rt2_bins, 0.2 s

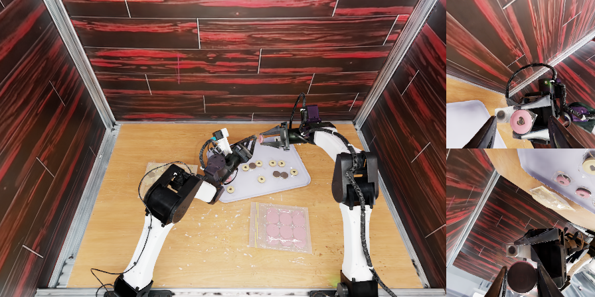R 510 -98 161, 5 98 -21, -85 -7 -52, 29. L 495 -45 174, 75 -63 21, -50 -32 81, 53. Camera -126 52 899, 63 0 -78, 0 -100 0

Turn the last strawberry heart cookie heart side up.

0 128 128 128 128 128 128 182 128 127 128 128 128 128 101
